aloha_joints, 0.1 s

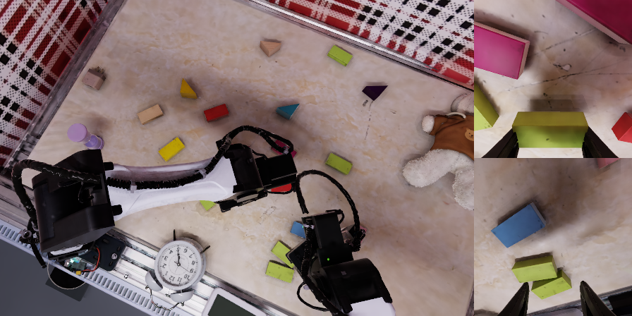R joints 36 78 44 -54 -1 65, 169 -176 64, 1 4 -100, -48 -88 -4, 52. L joints -50 118 83 -54 -1 -95, 248 18 32, 0 0 -100, 71 -71 0, 59. Camera 162 -9 766, 21 9 -97, 42 -91 1
[-0.866, 2.051, 1.447, -0.951, -0.018, -1.653, 0.63, 0.633, 1.368, 0.776, -0.944, -0.021, 1.126, 0.55]

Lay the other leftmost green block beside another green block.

[-0.858, 2.061, 1.425, -0.920, -0.021, -1.661, 0.52, 0.633, 1.368, 0.776, -0.944, -0.021, 1.126, 0.55]
